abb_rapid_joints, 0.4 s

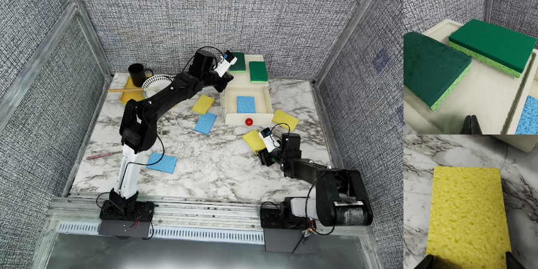R joints 4 73 17 10 -18 -23, 287 -237 37, 64 34 -69, 53 -84 8, 61. L joints -31 126 112 -12 21 11, 508 -78 238, 53 -74 -42, -82 -58 -2, 0. Camera -200 6 900, 54 3 -84, 5 -100 0
T_ROB_R: MoveAbsJ [3.5,73.2,16.6,10.4,-17.8,-23.0], vmax, fine, tool0;
T_ROB_R: g_MoveTo 61.4;
T_ROB_L: MoveAbsJ [-31.4,125.8,111.9,-12.4,20.9,10.8], vmax, fine, tool0;
T_ROB_L: g_MoveTo 0.0;

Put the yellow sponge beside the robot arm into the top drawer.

T_ROB_R: MoveAbsJ [-7.9,56.4,20.5,-14.9,-20.9,-20.7], vmax, fine, tool0;
T_ROB_R: g_MoveTo 21.0;
T_ROB_L: MoveAbsJ [-31.5,126.2,111.6,-14.2,20.3,10.7], vmax, fine, tool0;
